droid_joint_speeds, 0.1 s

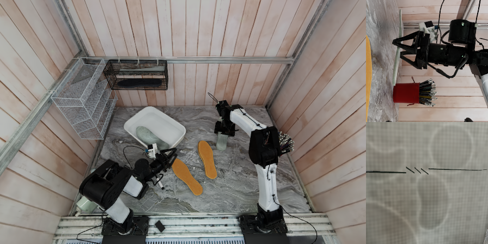R joints 16 130 110 -62 6 29, 459 -196 66, 15 -6 -99, -24 -97 2, 67. L joints -26 94 11 83 23 -90, 290 90 153, 66 -75 -2, 2 -1 100, 52. Camera -122 49 892, 64 0 -77, -1 -100 0

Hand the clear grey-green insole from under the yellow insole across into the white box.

[0.16, -0.10, -0.05, -0.04, -0.01, -0.13, 0.73, 0.00, 0.00, 0.00, 0.00, 0.00, 0.00, 0.45]
